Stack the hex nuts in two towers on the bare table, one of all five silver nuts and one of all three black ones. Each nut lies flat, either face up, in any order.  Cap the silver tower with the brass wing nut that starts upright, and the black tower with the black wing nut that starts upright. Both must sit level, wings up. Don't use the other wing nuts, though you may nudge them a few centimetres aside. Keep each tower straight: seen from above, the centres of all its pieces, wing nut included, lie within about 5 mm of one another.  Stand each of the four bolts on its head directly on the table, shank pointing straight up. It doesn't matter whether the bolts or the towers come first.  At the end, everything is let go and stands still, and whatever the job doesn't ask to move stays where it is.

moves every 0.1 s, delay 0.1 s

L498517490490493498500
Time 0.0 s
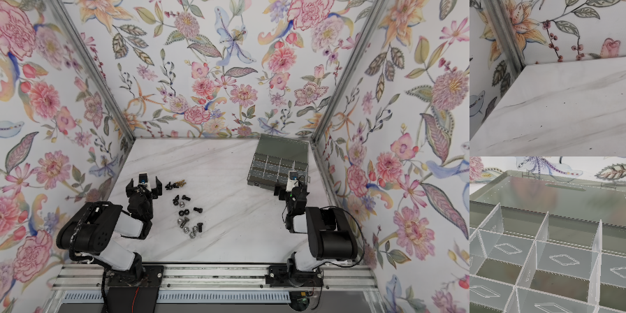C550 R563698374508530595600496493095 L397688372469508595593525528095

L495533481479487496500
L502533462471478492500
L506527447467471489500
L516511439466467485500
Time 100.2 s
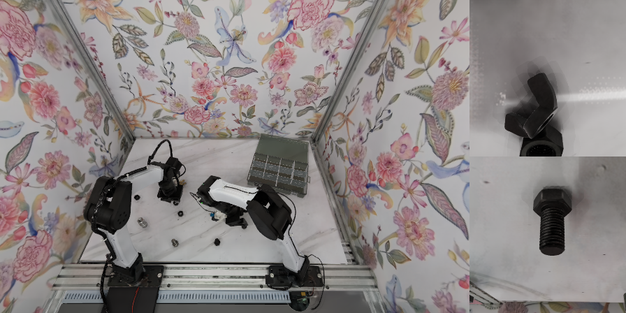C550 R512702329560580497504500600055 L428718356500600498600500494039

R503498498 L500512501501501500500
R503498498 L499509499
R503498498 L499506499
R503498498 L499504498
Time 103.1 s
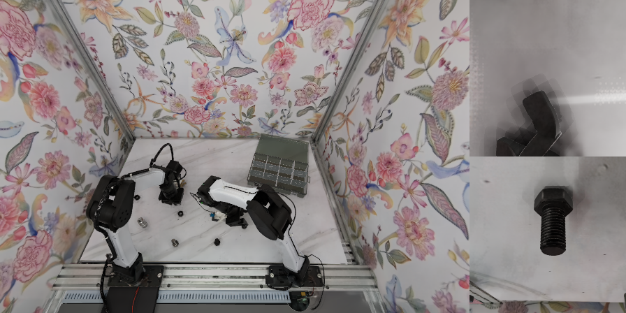C550 R513702329560580497504501600056 L428722356500600499600500493034

R502498499 L500497498500500500488
R502498498 L500494496500500500492
R502498498 L500489495500500500492
R502498498 L500483496501500499492
R503498499 L500476494500500500490
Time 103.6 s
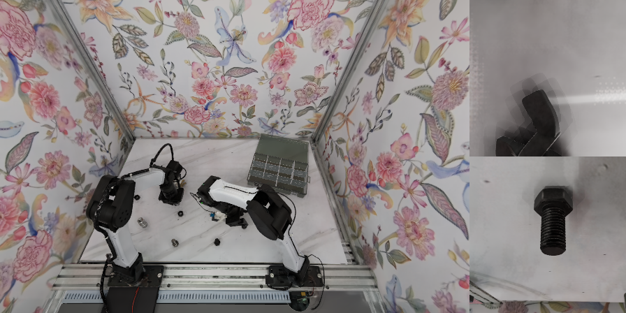C550 R513702329560580497504501600056 L428722356500600499600500493025

R502498499 L500470495
R502498498 L496471499501502500490
R502498498 L492474506503503499490
R502498499 L475480510503505499490
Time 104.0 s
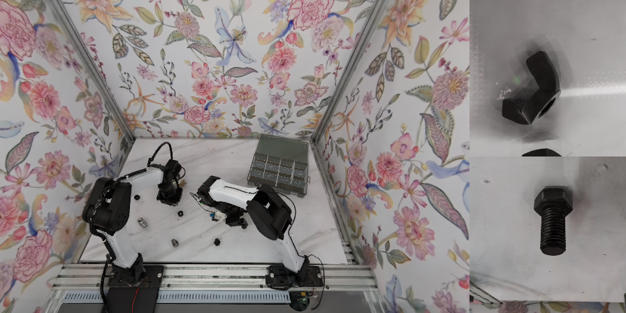C550 R513702329560580497504501600056 L428718353499600497600500492025

R503498499 L459484513503506499490
R502498498 L438485516503506499490
R502498498 L427486518503508499490
R502498498 L421486520503508500490
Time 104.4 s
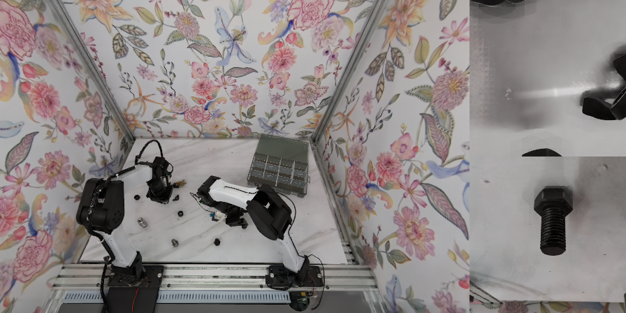C550 R513702329560580497504501600056 L414716356501600496599499490025

R503498499 L419489520503509500490
R502498499 L429494517501508501490
R502498498 L437498513500506501490
R502498498 L457500510500505501490
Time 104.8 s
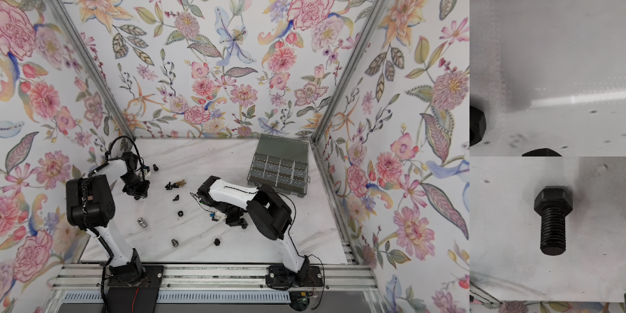C550 R513702329560580497504501600056 L390714362501600499599499489025

R502498498 L471501510501504501490
R503498499 L485505507501503501490
R502498498 L491507506
R502498498 L493506504
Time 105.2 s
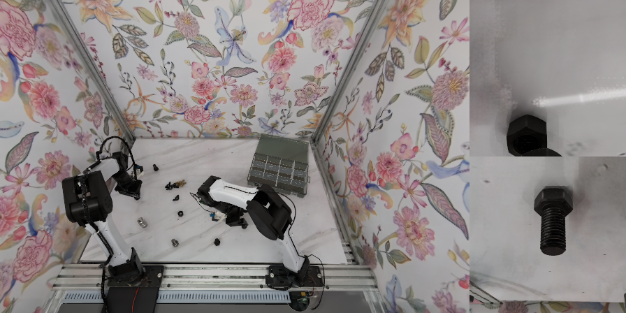C550 R513702329560580497504501600056 L380716364502600498599498486025

R502498498 L494506502500499501490
R503498499 L494505501
R503498499 L495504500
R502498498 L495502500
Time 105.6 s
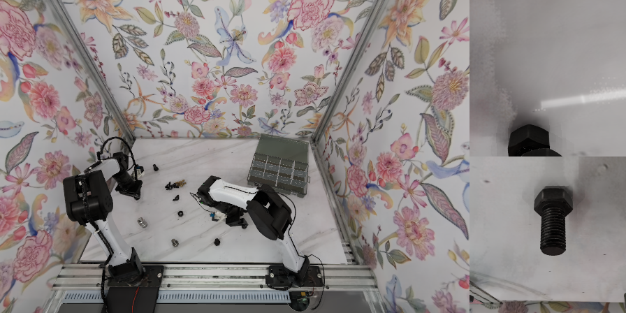C550 R513702329560580497504501600056 L380718364502600498599498485025

R502498498 L495501501
R502498498 L495500501
R503498499 L495500501
R503498498 L495500501
R502498498 L495500501
R502498498 L497500502
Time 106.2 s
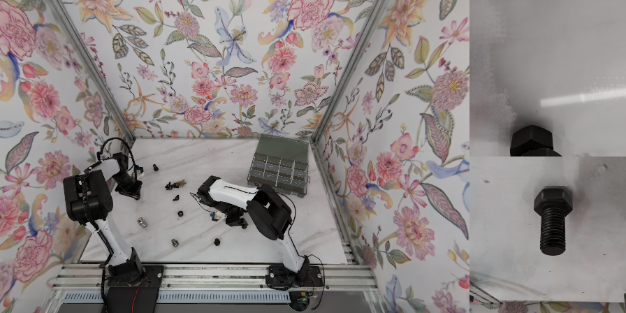C550 R512702329560580497504501600056 L380718364502600498599498486025

R502498498 L498499502
R503498498 L499498502
R503498498 L500498502
R503498498 L500498502
R503498498 L500498502
R503498498 L500498502
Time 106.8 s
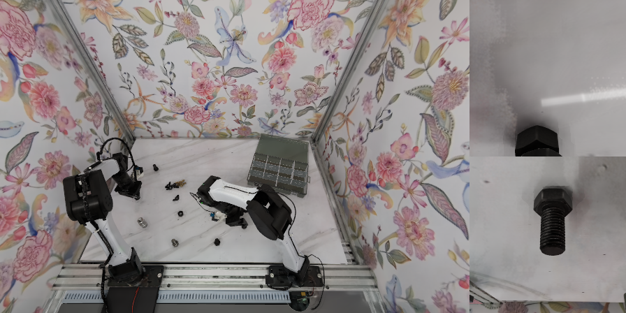C550 R512702329560580497504501600056 L379718364501600498599499486025

R503498498
R503498498
R503498498
R503498498
R503498498
R502498498
R503498498
R503498498
R503498498
R502498498
R502498498 L500500500500500500517
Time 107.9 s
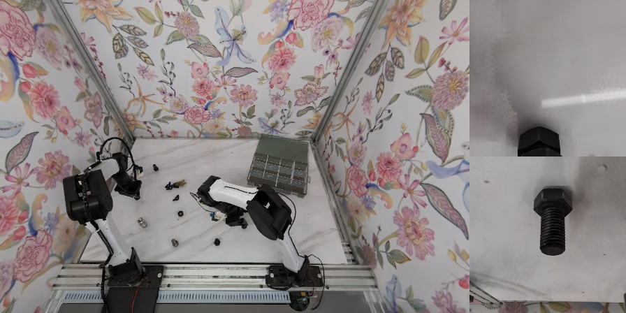C550 R512702329560580497504501600056 L379718364501600498599499486025

R503498498 L500501500500500500516
R503498498 L500496500500500500512
R503498498 L500492500
R502498498 L500481500
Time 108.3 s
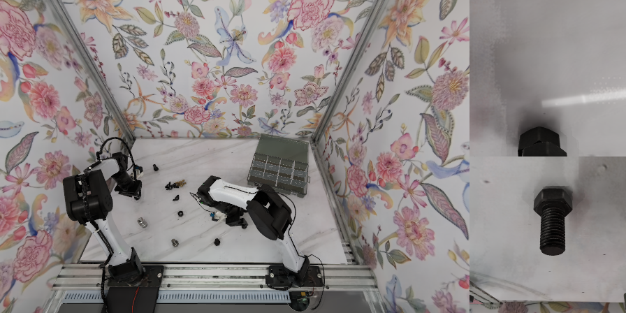C550 R512702329560580497504501600056 L379718365501600498599499486040

R503498498 L500472498
R503498498 L501470496
R503498498 L502470495
R503498498 L502478493
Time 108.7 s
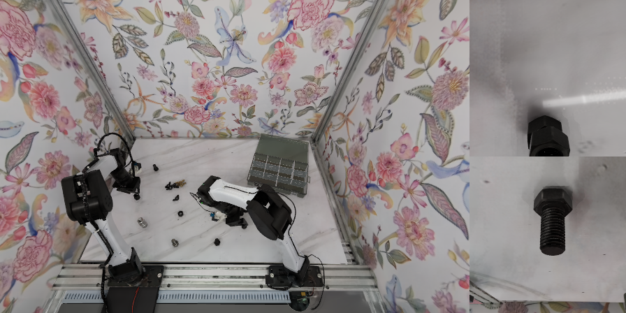C550 R512702329560580497504501600056 L378712366501600499599499486040

R503498498 L502485494
R503498498 L502490494
R503498498 L502492495
R503498498 L501492497
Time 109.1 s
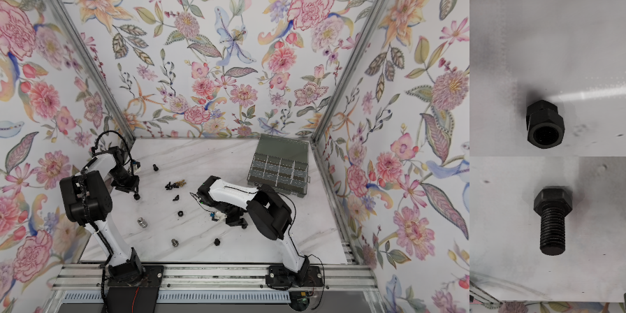C550 R512702329560580497504501600056 L378710365501600498599499486040

R503498498 L501492498
R502498498 L501492498
R503498498 L500494499
R503498498 L500498499
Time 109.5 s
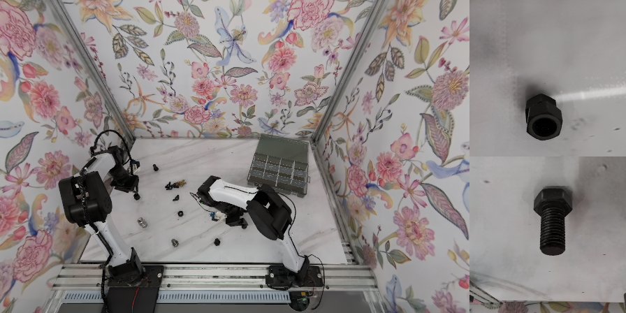C550 R512702329560580497504501600056 L378708365501600498599499486040

R503498498
R502498498
R503498498
R503498498
R503498498
R502498498
R502498498
R503498498
R503498499
R503498498
R502498498
R502498498
R503498498
R503498498
R503498498
R503498498
R503498498 L507500497500496499500
R502498498 L514499496501491500500
R502498498 L533498488501484500500
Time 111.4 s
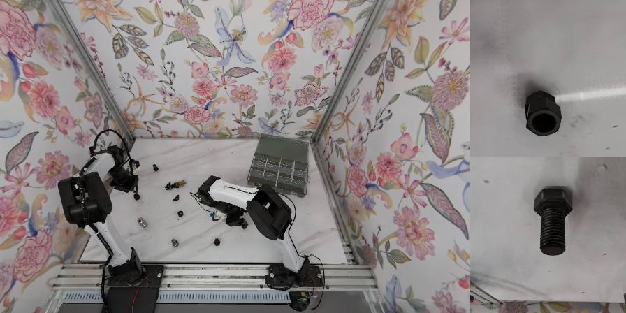C550 R512702329560580497504501600056 L379708364501600498599499489040

R503498498 L551496484502480500500
R503498499 L569494479502476500500
R503498498 L577494476502472500500
R502498498 L581497474502469500500
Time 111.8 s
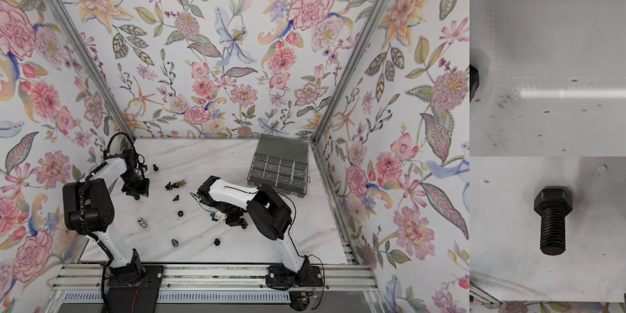C550 R512702329560580497504501600056 L396707357501600497600499503040

R502498498 L581499472501468500500
R503498498 L576499474501470499500
R503498499 L570499477502473499500
R502498498 L553504483502479499500
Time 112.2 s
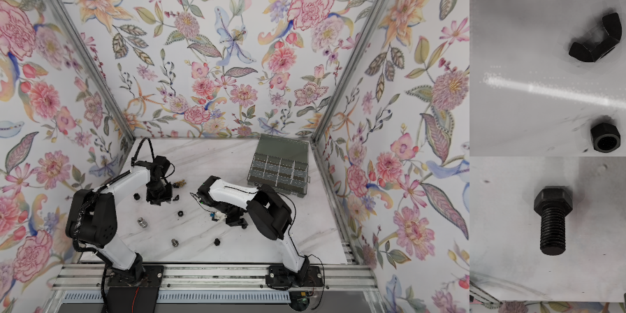C550 R512702329560580497504501600056 L424706348500600498597501523040

R502498498 L540508488502485499500
R502498498 L520512494501490499500
R503498499 L508515498500494499500
R503498499 L501515498499496500500
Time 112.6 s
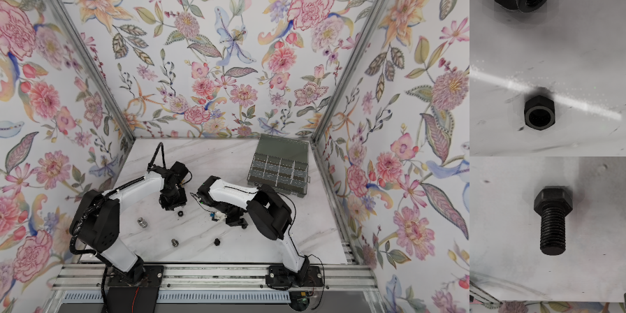C550 R512702329560580497504501600056 L437708344500600500595500533040

R502498498 L500514497
R502498498 L500511497
R502498498 L500509497
R503498499 L500507498
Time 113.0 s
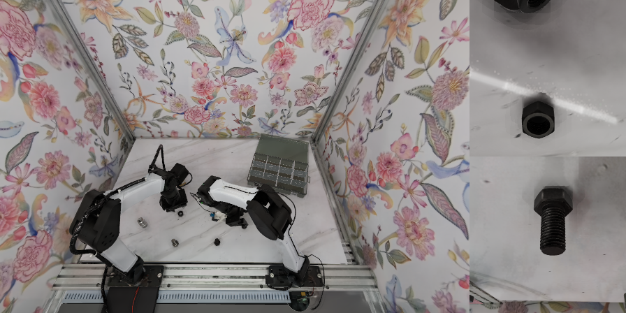C550 R512702329560580497504501600056 L437710344501600501593499536040

R502498498 L499507497497500501500
R502498498 L499507497497500501500
R502498498 L499505497
R503498499 L500502498
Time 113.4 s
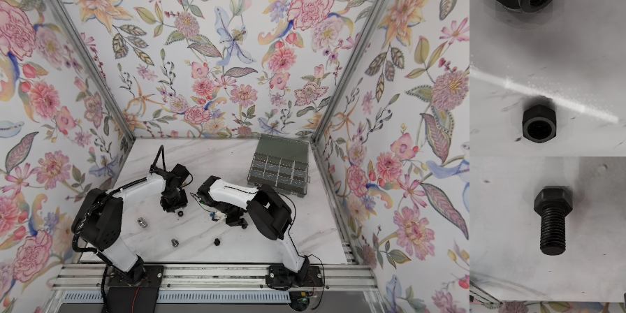C550 R512702329560580497504501600056 L437712343500600499593500536040

R503498499
R502498498
R502498498
R502498498
R503498499
R502498498
R502498498
R502498498
R503498499
R503498499
R502498498
R502498498
R502498498
R503498499
R503498499
R502498498
R502498498
R502498498
R503498498 L501507503501500499500
R502498498 L502515506503500499500
R503498498 L501522504
R502498498 L499526500500500500500
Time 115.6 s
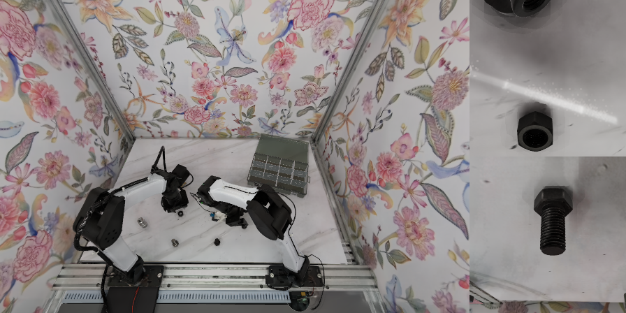C550 R512702329560580497504501600056 L437713344501600500593499536040

R503498498 L498522498
R503498498 L499518499
R503498499 L499512498500500500500
R502498498 L499509497
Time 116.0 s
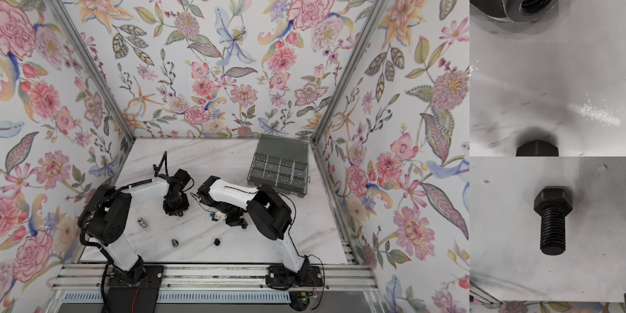C550 R512702329560580497504501600056 L437720344500600499593500536040

R502498498 L499506497
R502498498 L498505496
R503498499 L498504496
R503498499 L498504496
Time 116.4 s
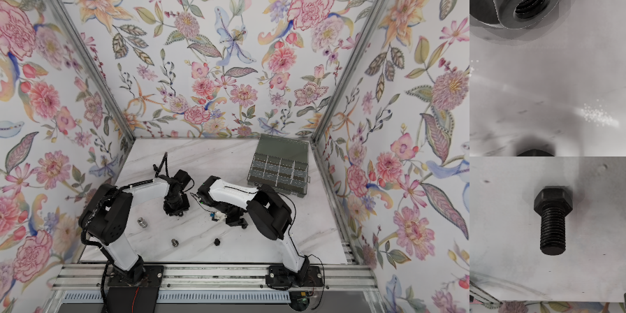C550 R512702329560580497504501600056 L437721344501600500593499536040

R502498498 L498503495
R502498498 L497503495
R502498498 L498503496
R503498498 L499501498
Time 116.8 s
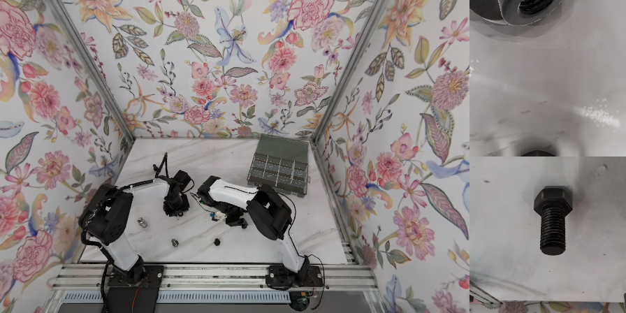C550 R512702329560580497504501600056 L437722343500600499593500536040

R503498498
R502498498
R503498498
R503498498
R503498499
R502498498
R502498498
R502498498
R503498499
R503498498
R503498498
R502498498
R502498498
R503498498
R503498498
R503498498
R503498498
R502498498 L500500500500500500476
R503498498 L500500500500500500476
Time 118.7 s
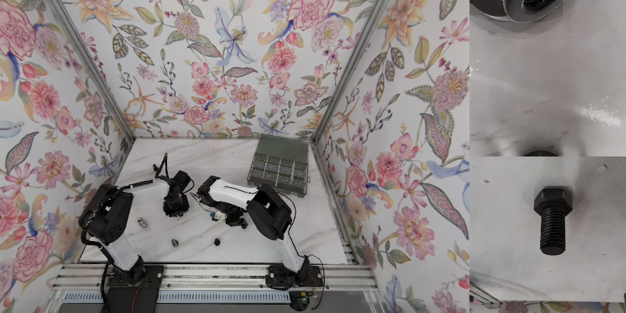C550 R512702329560580497504501600056 L437722343500600499593500536035

R502498498 L500500500500500500487
R503498498 L500500500500500500494
R503498498 L498489496499501500494
R503498498 L497478492497501501494
R502498498 L491467496498506501504
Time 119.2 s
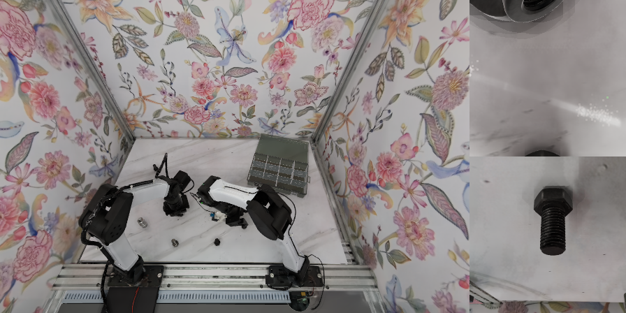C550 R512702329560580497504501600056 L437722343500600499593500536023

R502498498 L487457504500510499500
R503498499 L468461516503516498500
R503498499 L451470521503522498500
R503498498 L431482524501527500500
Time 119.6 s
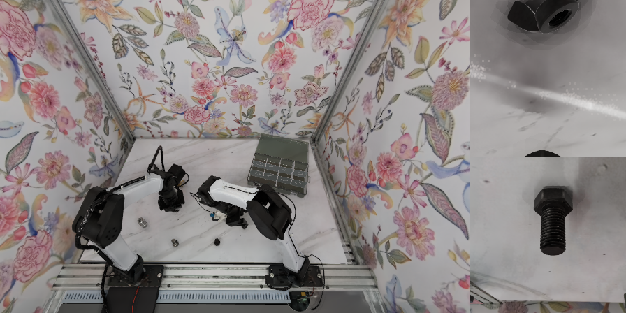C550 R512702329560580497504501600056 L430713346500600498595500530023

R502498498 L422488526501532500500
R502498498 L418491530501533500500
R503498498 L417495530500533500500
R503498498 L423497528499531501500
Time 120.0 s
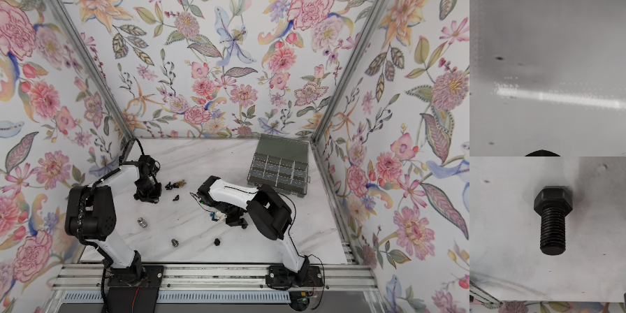C550 R512702329560580497504501600056 L404711355501600499599499512023

R502498498 L429496526500528501500
R502498498 L447497521501521501500
R503498498 L462498515501515501500
R503498499 L481503508501510501500
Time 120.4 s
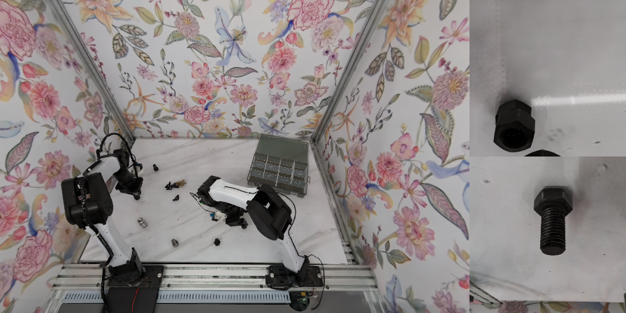C550 R512702329560580497504501600056 L383711364501600499600499494023

R503498499 L492507504500506501500
R502498498 L497507502500504501500
R502498498 L498507500
R502498498 L499505499
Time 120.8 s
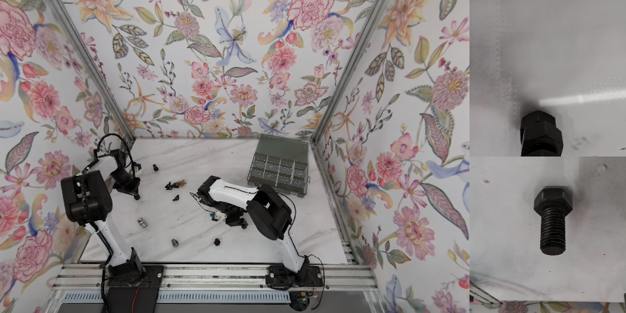C550 R512702329560580497504501600056 L379713365502600499599498488023

R503498499 L499504499
R503498498 L499502500
R502498498 L498501500
R502498498
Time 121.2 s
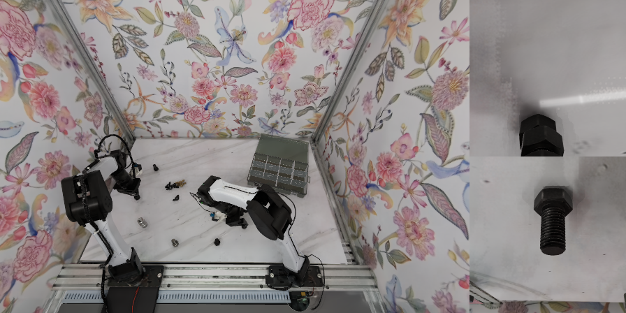C550 R512702329560580497504501600056 L379714365502600499599498488023

R503498498
R503498498
R502498498
R503498498
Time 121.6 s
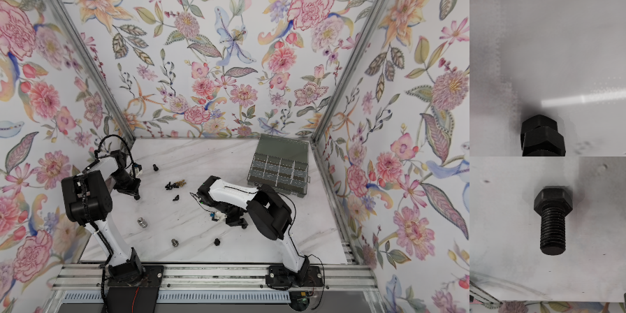C550 R512702329560580497504501600056 L379715365501600499599499487023

R503498498
R503498498
R502498498
R502498498
R503498498
R503498499
R503498499
R502498498
R502498498
R502498498
R503498498
R503498498
R503498498
R503498498
R502498498
R503498498
R503498498 L500500500500500500516
R503498499 L500501500500500500515
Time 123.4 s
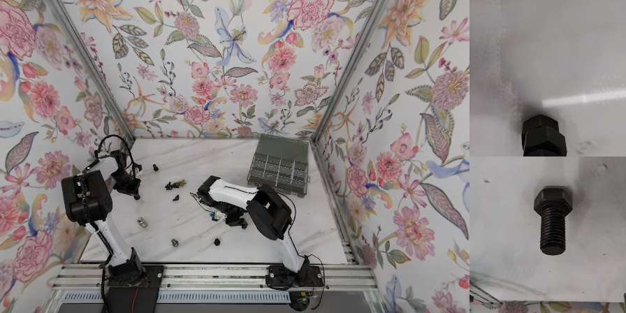C550 R512702329560580497504501600056 L379715365501600499599499486025

R503498498 L500496500500500500510
R502498498 L500492500
R502498498 L508481499499504499500
R503498498 L515470499497509498500
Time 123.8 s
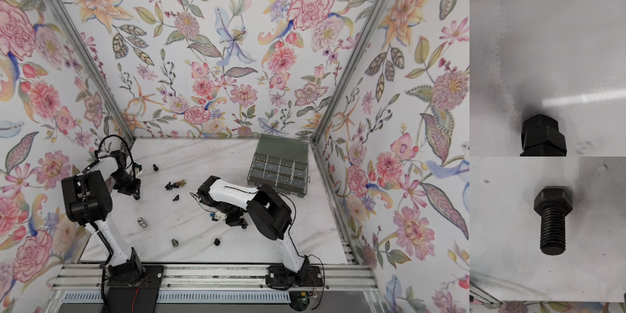C550 R512702329560580497504501600056 L379715364501600498599499486037

R503498498 L532458509498519499500
R503498498 L547452518500529499500
R502498498 L565458525501538499478
R502498498 L573466527500544499478
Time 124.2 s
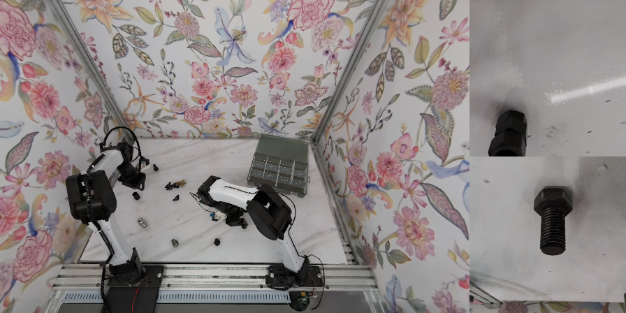C550 R512702329560580497504501600056 L389705369500600498594499467032

R503498498 L577481528498546499488
R503498499 L577495528495546500500
R503498499 L571503525495543500500
R502498498 L565503523496539500500
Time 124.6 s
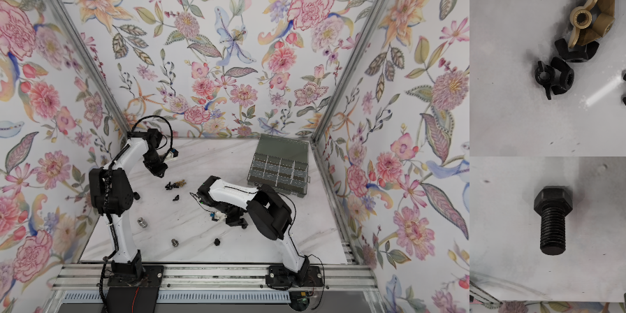C550 R512702329560580497504501600056 L415698381499600501568501427016

R502498498 L548504519498529500500
R502498498 L535506516500521499500
R503498499 L518512507499512500500
R503498498 L506514503499505500500
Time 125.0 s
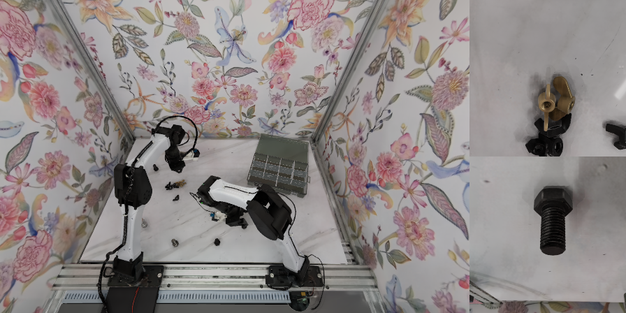C550 R512702329560580497504501600056 L431700389499600501543501410016

R502498498 L502512501499502499500
R502498498 L501512499498501500500
R503498498 L501508499
R503498499 L502505500
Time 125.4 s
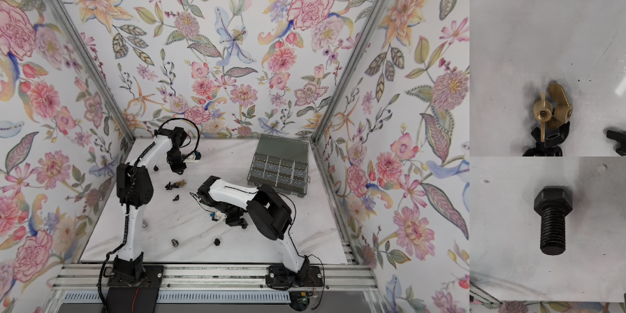C550 R512702329560580497504501600056 L432702388499600499541500409016

R503498498 L501505500
R502498498 L501505500
R502498498 L501505500
R503498498 L501505500
R503498498 L501505500
R503498498 L501504500
R502498498 L501502500
R503498498
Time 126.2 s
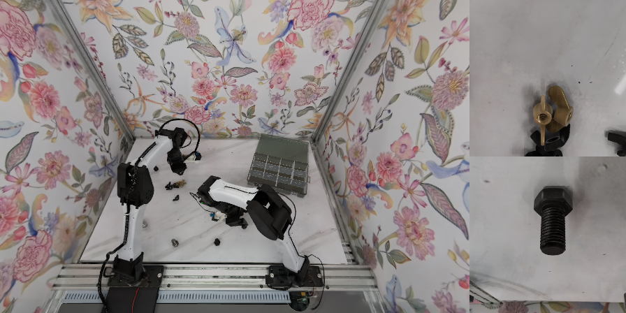C550 R512702329560580497504501600056 L432704388499600498540499408016

R503498498
R503498498
R502498498
R502498498
R503498498
R503498499
R503498498
R502498498
R502498498
R503498499
R503498499
R502498498
R502498498
R502498498
R503498499
R503498498 L501512505502500499500
R502498498 L502524509504501499500
R502498498 L502534507
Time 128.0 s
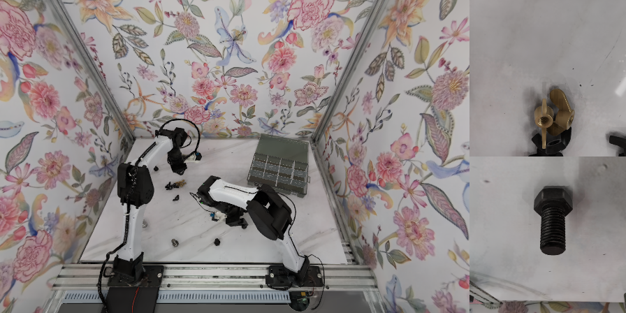C550 R512702329560580497504501600056 L432705389499600500540500408016

R503498498 L501538502501501500500
R503498499 L500532501
R503498498 L500528500500500500500
R502498498 L499522498
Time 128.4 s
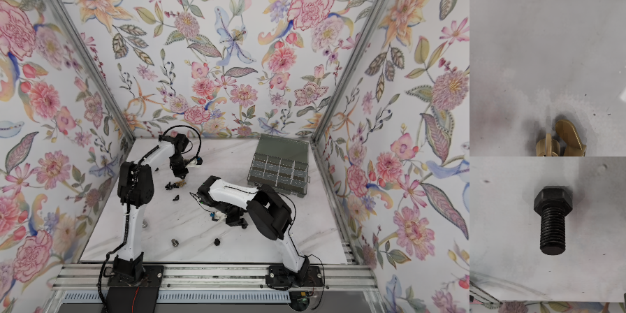C550 R512702329560580497504501600056 L432714389500600500540500408016

R502498498 L499518497498500500500
R503498498 L498513495
R503498498 L499510495
R503498498 L499509495
